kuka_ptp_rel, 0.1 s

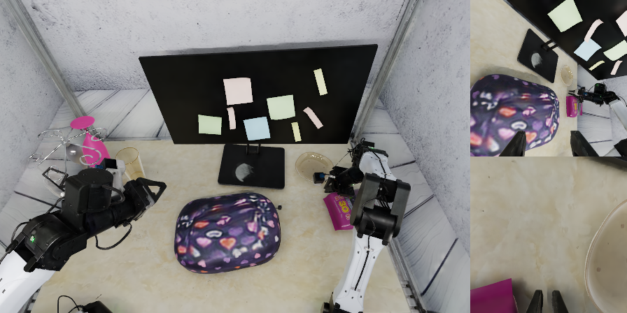R joints -20 130 103 -60 -27 -113, 446 -391 33, 20 40 -89, 97 0 22, 7. L joints -33 56 71 -47 0 -61, 251 138 332, 72 -47 -52, 10 -66 74, 39. Camera -119 -67 888, 65 1 -76, -1 -100 -3

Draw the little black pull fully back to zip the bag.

R: PTP_REL {A1 0.05, A2 -0.12, A3 -0.08, A4 0.14, A5 0.01, A6 0.12}
R: GRIP(6.0)
L: GRIP(39.6)
